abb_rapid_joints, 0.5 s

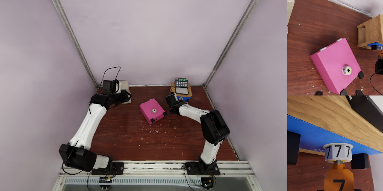R joints 28 106 69 -18 53 -4, 440 -235 109, 65 -56 -51, -7 -71 70, 29. L joints -12 80 85 -47 19 -30, 368 174 289, 61 -46 -65, -4 -83 55, 35. Camera -112 59 873, 64 1 -77, 0 -100 -2
T_ROB_R: MoveAbsJ [28.2,106.4,69.1,-18.0,52.8,-4.5], vmax, fine, tool0;
T_ROB_R: g_MoveTo 29.3;
T_ROB_L: MoveAbsJ [-11.7,80.1,84.9,-47.1,18.7,-29.5], vmax, fine, tool0;
T_ROB_L: g_MoveTo 35.0;

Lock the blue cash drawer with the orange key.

T_ROB_R: MoveAbsJ [26.5,103.3,67.4,-16.6,45.1,0.4], vmax, fine, tool0;
T_ROB_R: g_MoveTo 0.0;
T_ROB_L: g_MoveTo 35.8;
